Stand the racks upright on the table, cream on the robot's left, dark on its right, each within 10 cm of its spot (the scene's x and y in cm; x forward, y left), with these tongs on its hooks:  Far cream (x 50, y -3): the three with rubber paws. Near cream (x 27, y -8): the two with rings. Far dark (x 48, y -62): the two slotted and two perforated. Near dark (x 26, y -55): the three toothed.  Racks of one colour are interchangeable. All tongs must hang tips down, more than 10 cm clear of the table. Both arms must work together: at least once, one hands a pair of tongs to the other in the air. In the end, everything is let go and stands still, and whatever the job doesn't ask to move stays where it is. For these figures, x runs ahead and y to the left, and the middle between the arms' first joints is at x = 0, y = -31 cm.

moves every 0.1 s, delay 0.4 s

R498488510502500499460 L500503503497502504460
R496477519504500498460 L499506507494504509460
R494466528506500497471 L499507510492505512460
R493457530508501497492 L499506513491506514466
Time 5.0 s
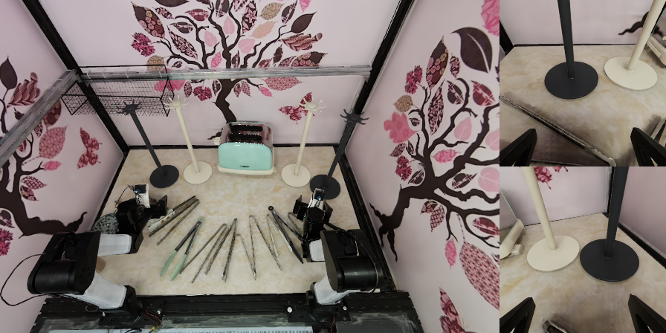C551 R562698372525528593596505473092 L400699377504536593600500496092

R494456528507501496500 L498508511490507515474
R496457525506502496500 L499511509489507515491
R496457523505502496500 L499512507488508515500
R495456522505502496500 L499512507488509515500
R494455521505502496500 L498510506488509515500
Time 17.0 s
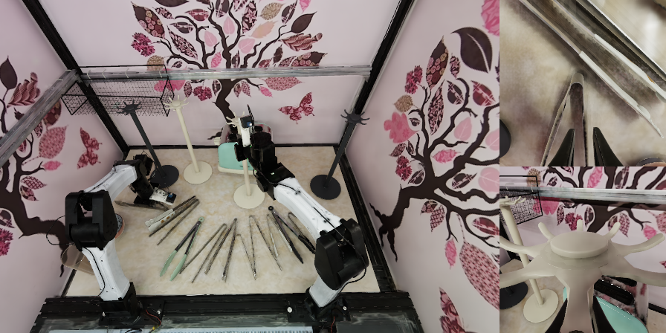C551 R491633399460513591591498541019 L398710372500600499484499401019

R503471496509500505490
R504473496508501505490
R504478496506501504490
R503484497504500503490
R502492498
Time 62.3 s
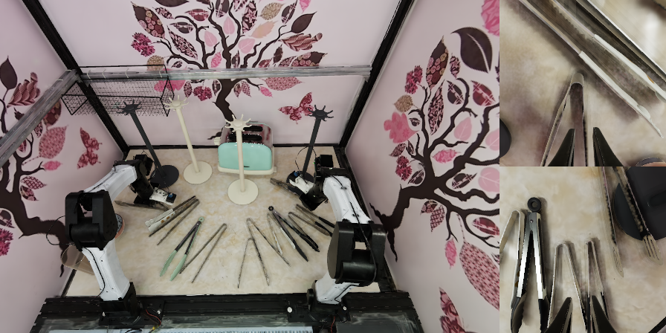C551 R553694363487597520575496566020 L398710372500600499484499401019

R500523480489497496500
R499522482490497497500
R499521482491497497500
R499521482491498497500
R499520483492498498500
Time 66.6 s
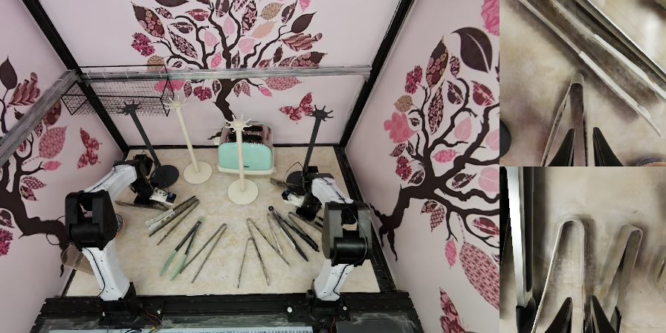C551 R555711357501600499559500580020 L398710372500600499484499401019

R500525499
R500525495
R500518496
R500514497
R500509497
R500507495
R500505494
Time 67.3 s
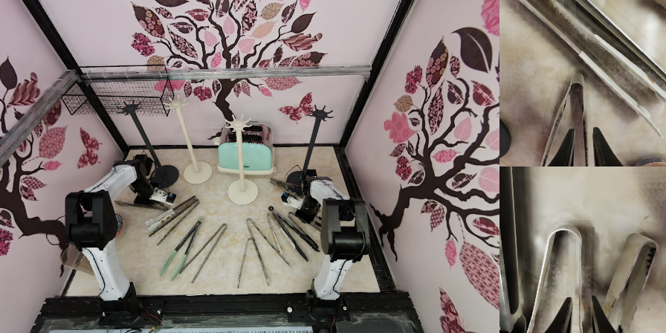C551 R555717358501600499559500580020 L398710372500600499484499401019

R500505493
R500505492
R500505492
R500504493498500500480
R500504493498500500480
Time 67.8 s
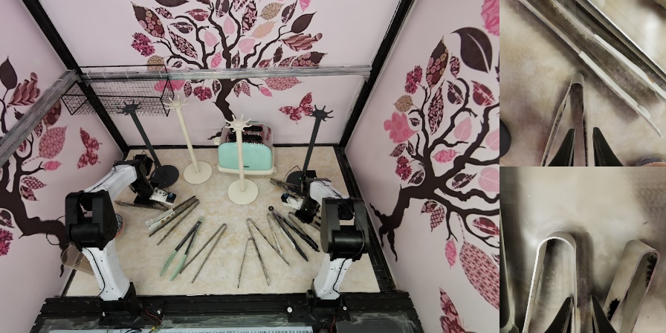C551 R555719359501600501559499580020 L398710372500600499484499401019

R500504494498500500493
R500504495
R500504495
R500504495
R500503495
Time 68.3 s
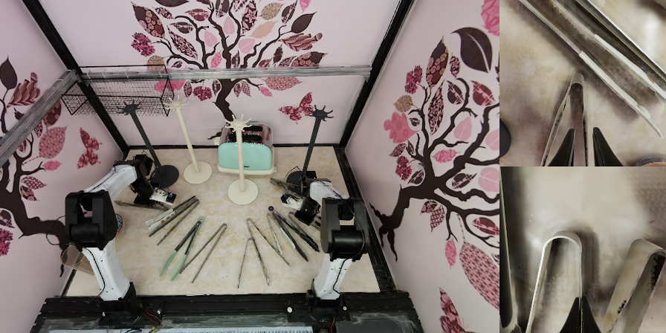C551 R555719358500600500559500581003 L398710372500600499484499401019

R500504495
R500487496
R501470496
R501455500502501498498
R501441507506501497498
R501442517514503494498
R500451521518505492498
R499460523521507491498
R497462529524507490498
R497460533527509491498
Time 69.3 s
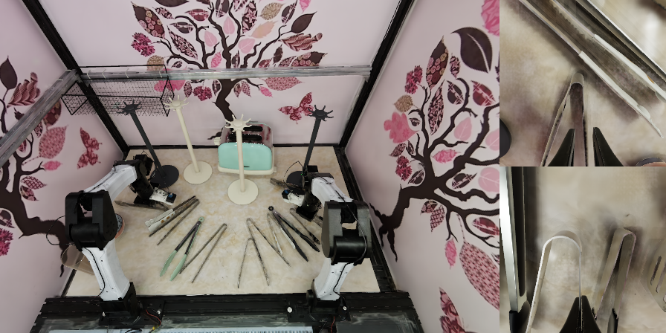C551 R556710360502600503560497580003 L398710372500600499484499401019

R498458533528510492498
R498457532529511494498
R498455532530512495498
R497453531531512496498
R497450531532513497498
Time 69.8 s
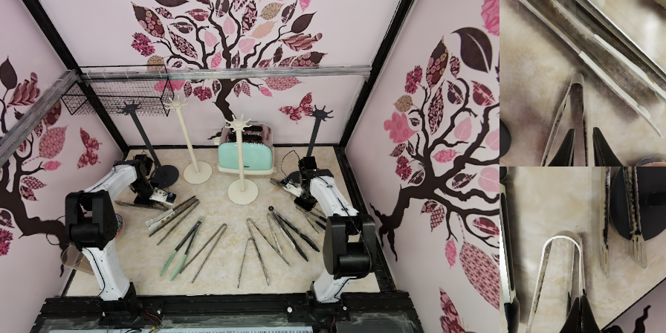C551 R555697368514596525562472573003 L398710372500600499484499401019

R497447530533513499498
R497445529533513501498
R496443527534513502498
R495442525534513503498
R495440522534513504498
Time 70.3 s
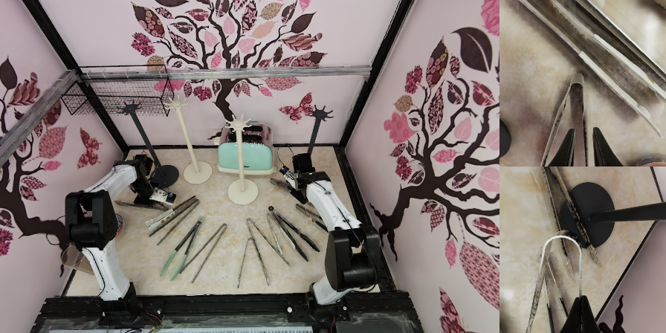C551 R554686376524584548566449555003 L398710372500600499484499401019

R496439521535514506498
R497437518535514507498
R496436516536514509498
R496435513536513510498
R496434511536513511498
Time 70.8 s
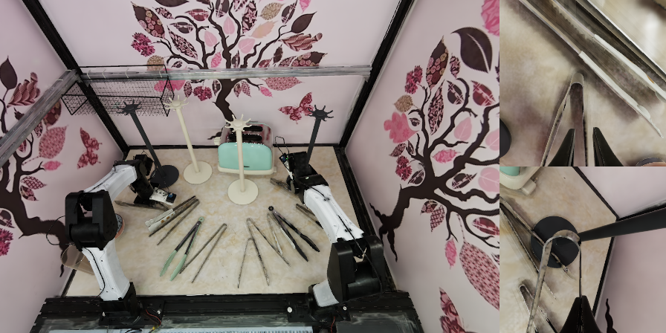C551 R553673383532567568571436529003 L398710372500600499484499401019

R497434508536513512498
R497433506536512513498
R498433502536512515498
R499433500536511516498
R500434497536511517498
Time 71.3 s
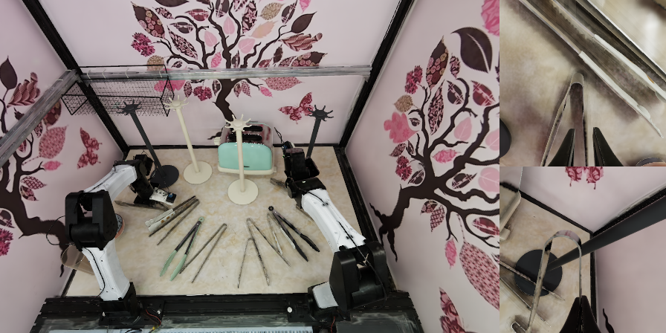C551 R552659388538546580577436500003 L398710372500600499484499401019

R500435495536511517498
R502437493536511518498
R503438491535511519498
R506447494530509516498
R507455496524506513498
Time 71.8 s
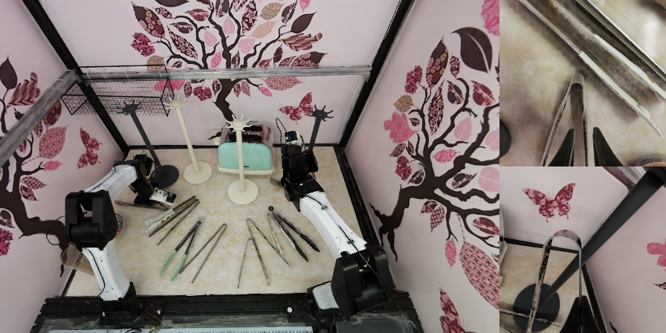C551 R551645390544526586582449473003 L398710372500600499484499401019

R507461499520504511498
R507465501517503509498
R507467502516503508498
R507468504515503508498
R506469504515502507498
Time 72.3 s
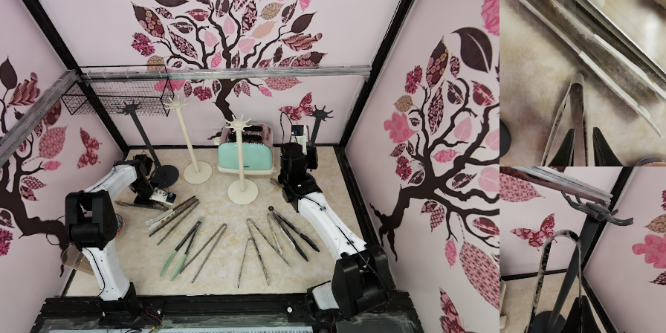C551 R552635390550511586584467456003 L398710372500600499484499401019

R504469502514502507498
R502469500513501506498
R501470500513500506498
R500471500512500505498
R500472499512500505498
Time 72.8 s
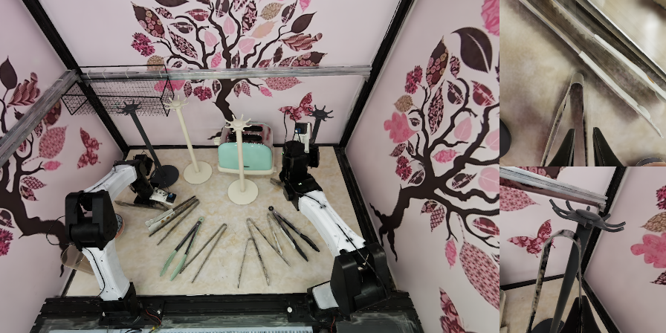C551 R554634391552509585583472452003 L398710372500600499484499401019

R500473499512500505498
R500475499510500505498
R500482499507500503498
R500489499504500502498
R500497498
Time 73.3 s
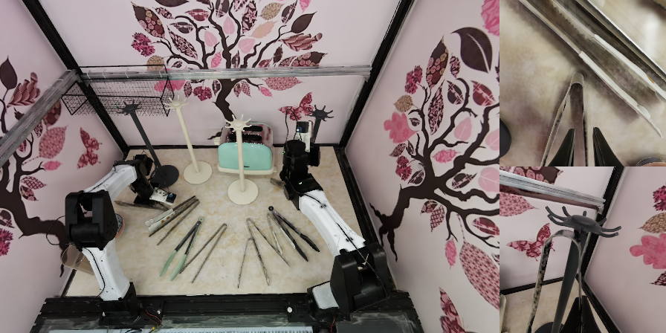C551 R554632392552506585584475451003 L398710372500600499484499401019

hold
hold
hold
hold
hold
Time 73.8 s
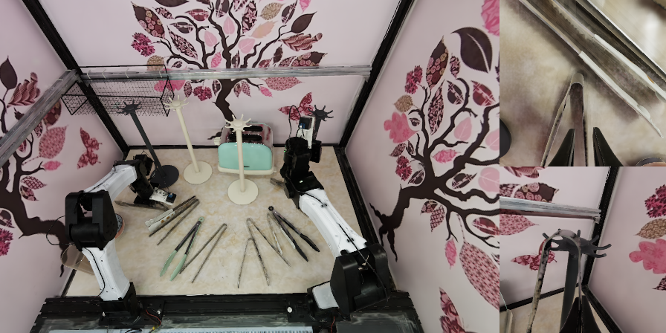C551 R554626392552502586584482449003 L398710372500600499484499401019

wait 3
R500503500
R500503500
R500503500
R500503500
R500503501
R500503500
R500502500
R500502500
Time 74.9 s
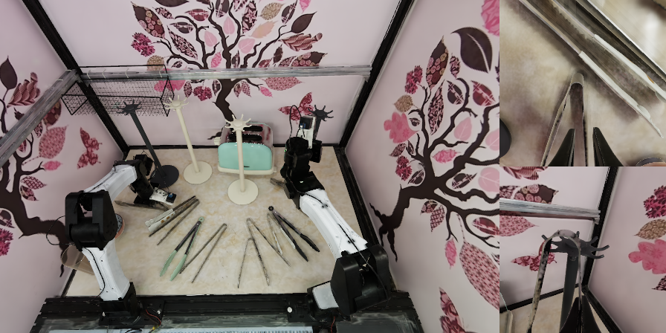C551 R554626392552501586584483449003 L398710372500600499484499401019

R504501502500502500498
R507501503500504500498
R509503509500504500498
R511505514500504500498
R514510523
R515511528
R513505523503492501498
R509499516504482501498
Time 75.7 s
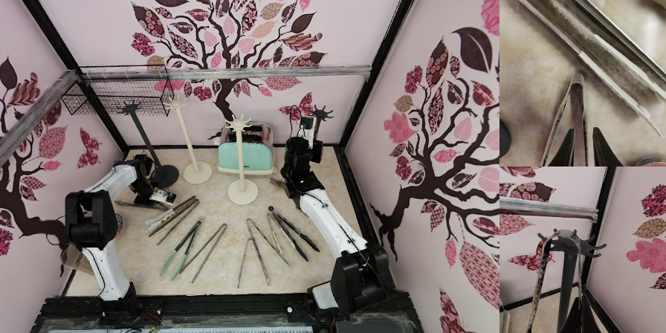C551 R555627392554502584583482448003 L398710372500600499484499401019

R504495510505475501498
R500496506504471501498
R498496506503470500498
R497496507503469500498
R495496508503468500498
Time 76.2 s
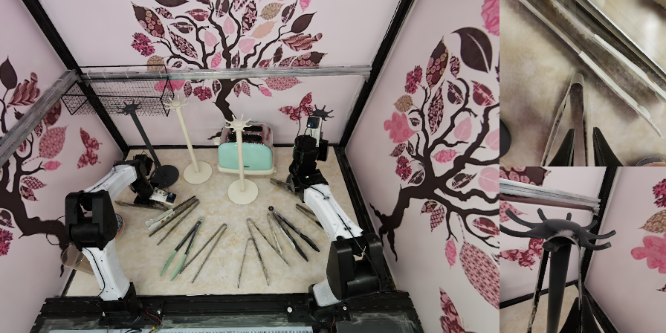C551 R563633398550505586585480451003 L398710372500600499484499401019

R493496507503468500498
R492496507502467500498
R491496506502467500498
R490495507503467500498
R490495509503467499498
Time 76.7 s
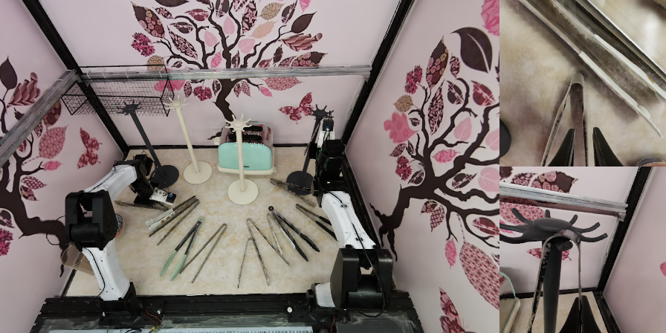C551 R567633400521505598597483480003 L398710372500600499484499401019

R490495510503467499498
R491495509502466499498
R490497507503469499498
R490499506503471499498
R489502504502475499498
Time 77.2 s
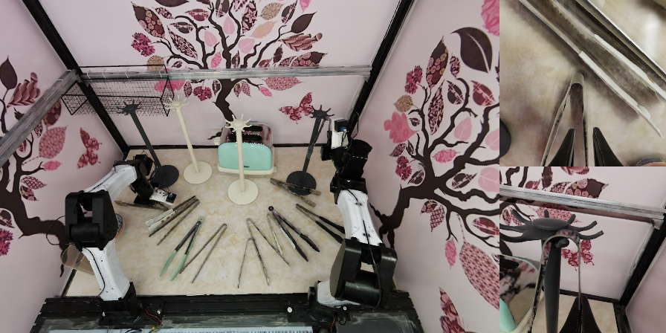C551 R569633401487504599598486513003 L398710372500600499484499401019

R491499503503481499498
R493498501503488499498
R495497500503492499498
R497497501502495499498
R499498502502496499498
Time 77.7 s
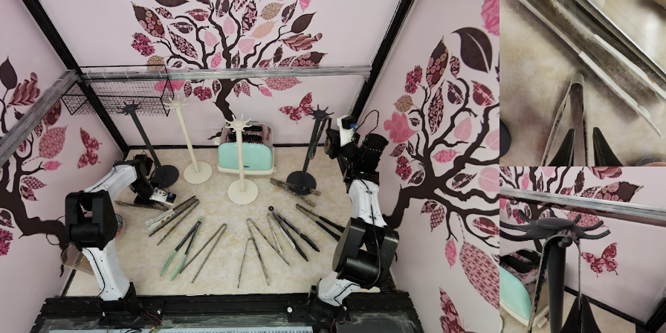C551 R568634404460503592591487540003 L398710372500600499484499401019

R501498503502497499498
R501499503
R502499502
hold
R501498501
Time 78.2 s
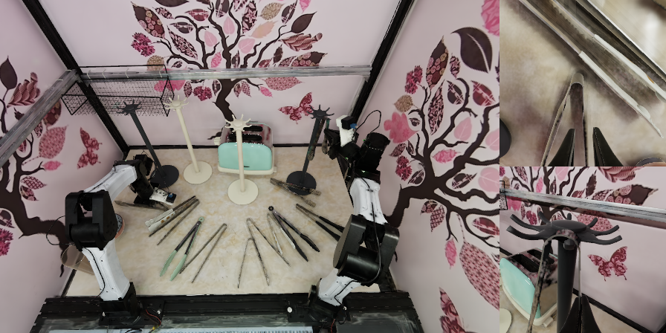C551 R566634404451502587586487549003 L398710372500600499484499401019

hold
hold
hold
hold
hold
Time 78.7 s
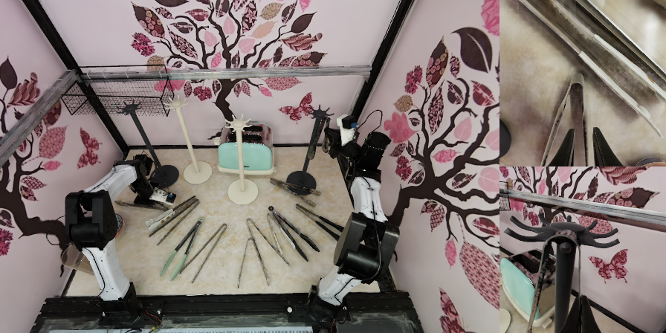C551 R567633404450501586585485550003 L398710372500600499484499401019

hold
R500501500499501500518 L505503498500497500500
R500501500499501500518 L510506496500493500500
R500501500499500500514 L508516496500493500500
L506523498500495500500
R507501488 L501523502501496500500
R513502476 L500522504502497500500
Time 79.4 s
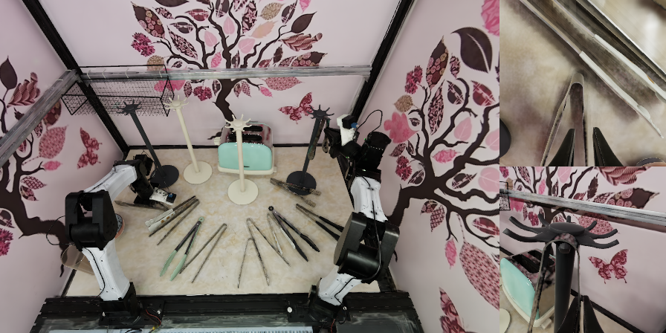C551 R567633404450501586585485550006 L398710372500600499484499401019

R517503468 L500520503
R513501464 L500518501
R506499468 L500515501
R499500477500497500500 L500512501
R498503481499497500500 L500511499
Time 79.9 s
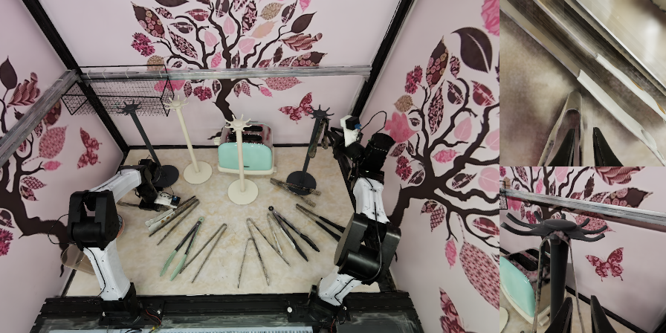C551 R571634402452501588586485548020 L401716371500600499488499401019

R498504483499497501500 L500510498
R500503483 L500510497
R500502483 L500510497
R499500484 L500508498
R499500484 L500505499
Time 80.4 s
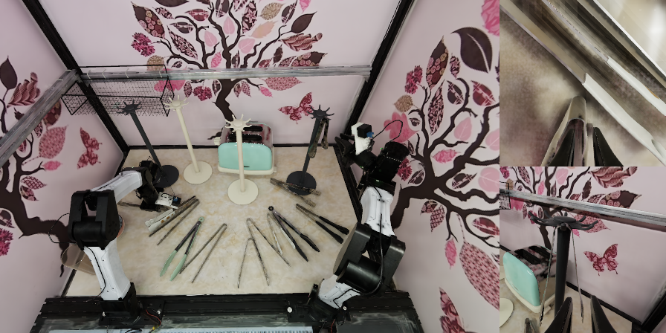C551 R575633394452501588587485548020 L401718372500600501489501401019

R499501485 L500503500
R498502486 L500503500
R496502489 L500503500
R495501491 L500503500
R495501492 L500503500
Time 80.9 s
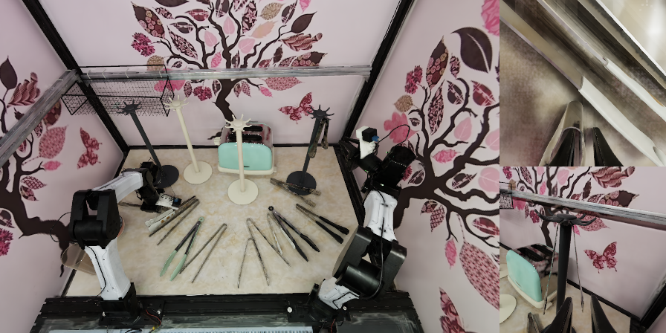C551 R578633390452501588586485548020 L401719372500600500490500401019

R495501493 L500503500
R496501493 L500503500
R496500494 L500503500
R498500497 L500503500
L500503500
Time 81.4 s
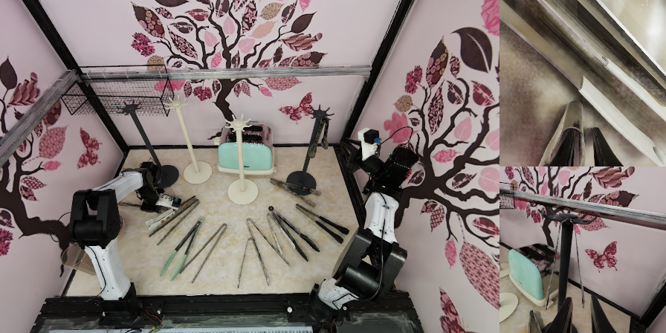C551 R578633388451501587586485549020 L401719371500600500490500401019

L500503500
L500503500
L500503500
L500503500
L500503500
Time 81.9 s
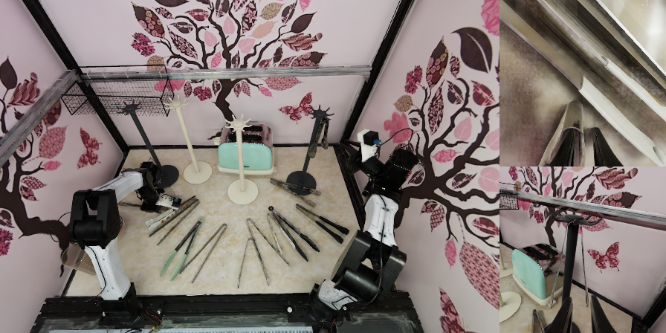C551 R577633387450501587586485549020 L401719371500600500490500401019

R485502498499496501510 L500503500499500500481
R470503495498492502510 L500502500499500500481
R458502492498489503506 L500502501500500500494
R450500489498487503500 L500502501
R449499487498486504500 L500502501
R452500487498486504500 L500502501
R453500486498486504500 L500491501
R453500485498486503500 L500479501
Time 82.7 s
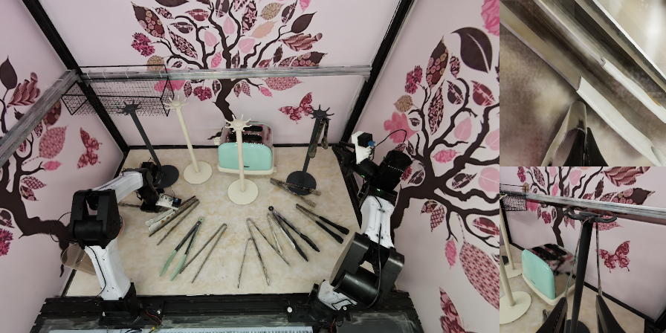C551 R570634385445501583583488555030 L401719371500600499490499401003

R453500483499486503500 L500469501
R454499481499486503500 L503460504502499499498
R455500480499486503500 L506454505504498498498
R456500480499486503500 L508451504506497497498
R456500478499486502500 L515453505509495495498
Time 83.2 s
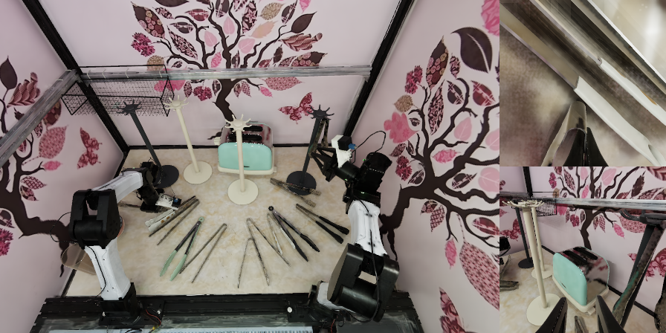C551 R551636380431501572572496569030 L401718371500600498490498401003

R457500477498485502500 L521456507512493493498
R458500476498485502500 L526460509514492491498
R459502474497485502500 L528463510515491489498
R459504473497485503500 L528465510516491488498
R460503472497485502500 L528467510516491488498
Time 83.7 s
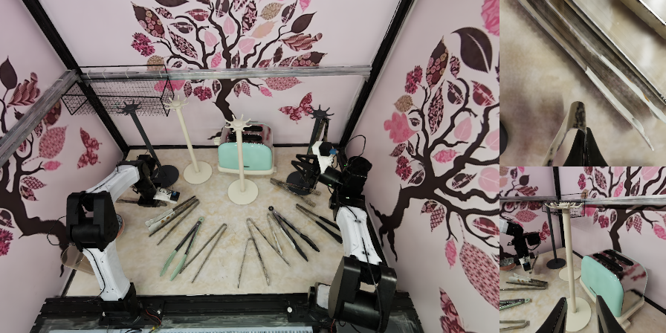C551 R536637373420500560560501580030 L402710372501600499493499400003

R462502471497485502500 L529465512516491487498
R463501470498485502500 L530464512516491486498
R464503469497486502500 L530463513516492485498
R465504467497485502500 L530462512516492484498
R466503466497485502500 L530460511516493483498
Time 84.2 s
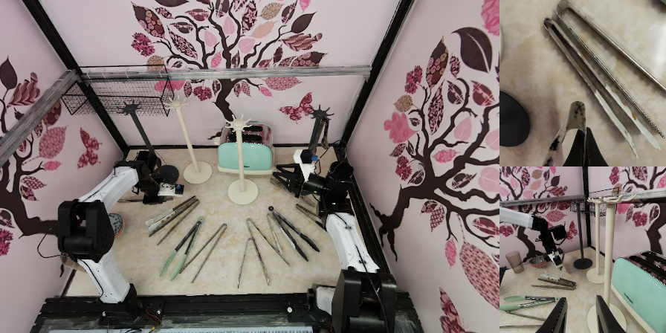C551 R518639362409500542542507591030 L412700373512598513504512401003

R468503466497485502500 L530459511516493483498
R469503464497485501500 L531457510516494483498
R470503463497485501500 L532456510516495482498
R471503463497485501500 L532456509515495482498
R468503467497487501500 L534453508515495479498
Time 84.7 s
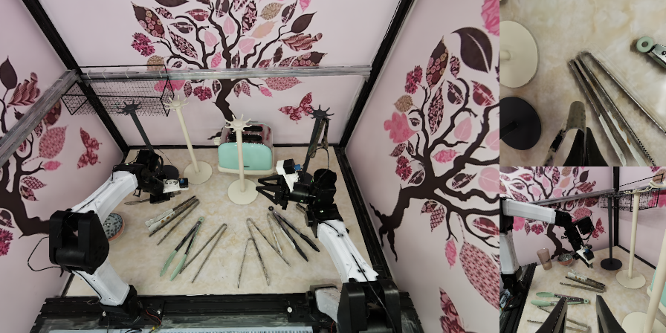C551 R504641350403500523523513596030 L422693374525593526517522404003

R465503472497489501500 L537449506516496477498
R473501482499493500500 L531454506514497480498
R485500494 L532451504514498478498
R494500503 L534449502514498476498
R496500505 L528455501512499480498
